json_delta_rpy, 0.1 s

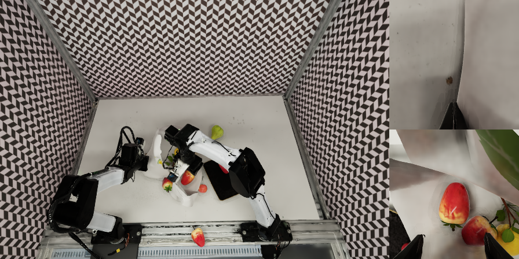R 244 9 103, -13 2 -99, 60 80 -6, 69. L 332 231 30, 61 -13 -78, -19 -98 1, 2. Camera -111 -29 978, 54 1 -84, -1 -100 -2

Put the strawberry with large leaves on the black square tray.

{"right": {"position": {"x": -1.1, "y": -1.0, "z": -15.0}, "rotation": {"roll": 0.0, "pitch": -1.1, "yaw": -1.0}, "grip": 0.75}, "left": {"grip": 0.00}}
